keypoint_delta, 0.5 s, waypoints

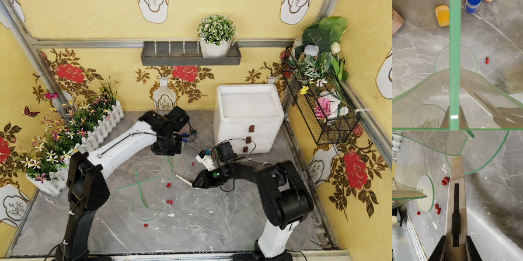R 8 835 420, -74 68 0, 62 67 40, 25. L -98 738 510, 1 96 27, 100 0 -5, 5. Camera 894, 0 76 64, 100 -1 0

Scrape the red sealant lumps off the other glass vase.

R495501473516516495485484476 L500500500495500500505500500
